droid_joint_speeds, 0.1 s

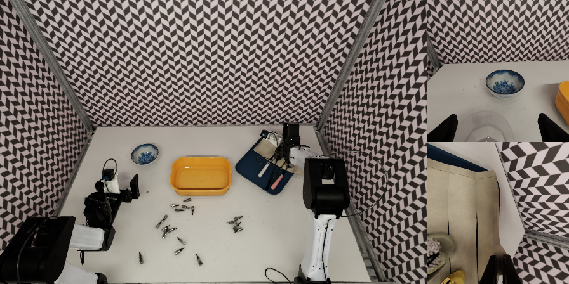R joints -2 125 85 2 10 -68, 583 -361 76, 76 -22 -62, 52 -38 77, 8. L joints 0 89 13 68 4 0, 373 293 130, 99 -7 -15, -7 -100 1, 93. Camera -101 -35 882, 65 -1 -76, -1 -100 -1

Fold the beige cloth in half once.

[-0.03, -0.01, 0.13, 0.01, 0.02, -0.11, 1.00, 0.00, 0.00, 0.00, 0.00, 0.00, 0.00, 0.00]
